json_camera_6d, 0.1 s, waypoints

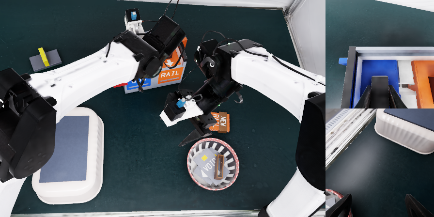R 28 49 656, -65 64 42, -55 -77 33, 78. L -77 -145 735, -25 -29 92, 96 -21 20, 22. Camera 714, 9 -43 -90
{"right": {"position": [0.028, 0.049, 0.656], "rotation": [-0.527, 0.015, -0.850, -0.546, -0.772, 0.325], "gripper": 0.078}, "left": {"position": [-0.077, -0.145, 0.735], "rotation": [-0.138, -0.933, -0.332, 0.957, -0.212, 0.198], "gripper": 0.022}}

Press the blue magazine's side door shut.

{"right": {"position": [0.028, 0.049, 0.656], "rotation": [-0.527, 0.015, -0.850, -0.540, -0.778, 0.321], "gripper": 0.078}, "left": {"position": [-0.077, -0.143, 0.737], "rotation": [-0.140, -0.936, -0.324, 0.956, -0.214, 0.203], "gripper": 0.035}}
